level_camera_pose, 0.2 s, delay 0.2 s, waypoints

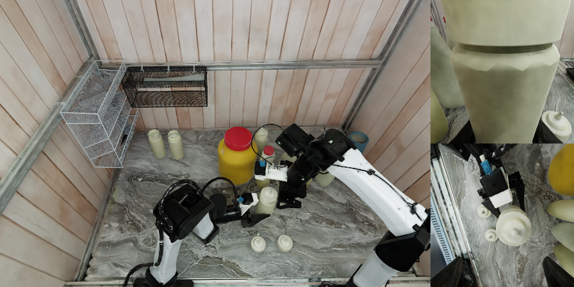R 179 646 363, -28 96 3, 23 4 97, 93. L 151 799 388, 99 2 17, 17 5 -98, 57. Camera 911, -2 75 66, 100 3 0
R545661341472596503523504597093 L538700347599502517517505402057

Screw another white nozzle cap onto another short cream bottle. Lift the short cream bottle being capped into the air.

R543665346442580483469498595093 L538703344599505510510501400016
